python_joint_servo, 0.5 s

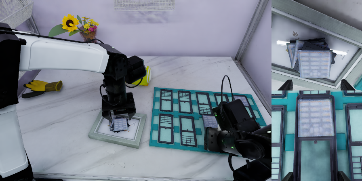R joints 26 30 14 -42 16 28, 169 -272 43, 56 -3 -83, -10 -99 -3, 54. L joints -47 107 79 -62 0 -58, 229 52 72, -1 0 -100, 18 -98 0, 61. Camera -148 -32 558, 73 5 -68, 5 -100 -2
right.servo_j([0.452, 0.532, 0.244, -0.738, 0.278, 0.480])
right.gripper.move(0.054)
left.servo_j([-0.824, 1.864, 1.378, -1.086, -0.004, -1.008])
left.gripper.move(0.061)

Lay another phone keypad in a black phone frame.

right.servo_j([0.449, 0.561, 0.208, -0.684, 0.270, 0.482])
right.gripper.move(0.040)
left.servo_j([-0.817, 1.883, 1.324, -1.015, -0.003, -1.002])
left.gripper.move(0.062)
